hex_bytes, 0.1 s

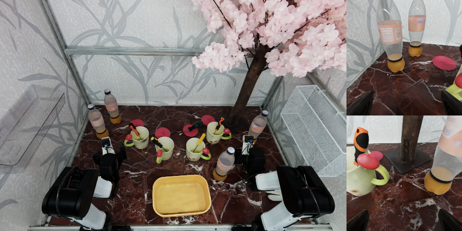R 361 811 517, 4 40 91, 100 -2 -4, 94. L -292 779 492, -33 21 92, 94 5 33, 94. Camera 886, 2 74 67, 100 -2 0

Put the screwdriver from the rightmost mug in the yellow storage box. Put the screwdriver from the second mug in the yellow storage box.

8517E78088177CE82F01080B81A7C67BB8067D3000
